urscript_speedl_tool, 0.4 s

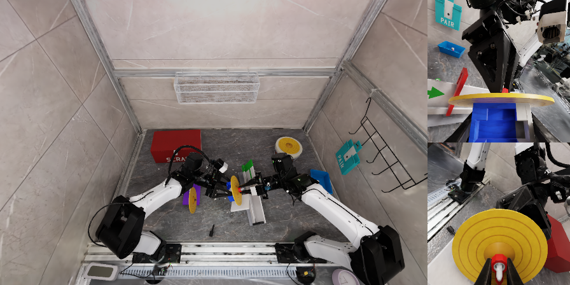R 114 664 307, -94 33 -8, -24 -49 83, 17. L 62 671 314, 95 16 -27, -19 -39 -90, 56. Camera 901, 0 77 64, 100 0 0

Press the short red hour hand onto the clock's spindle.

speedl(in_tool([-0.009, -0.005, 0.035, -0.01, 0.00, 0.00]), a=5) # right
rq_move(255) # right
speedl(in_tool([0.001, -0.002, -0.003, 0.00, 0.00, 0.00]), a=5) # left
rq_move(213) # left
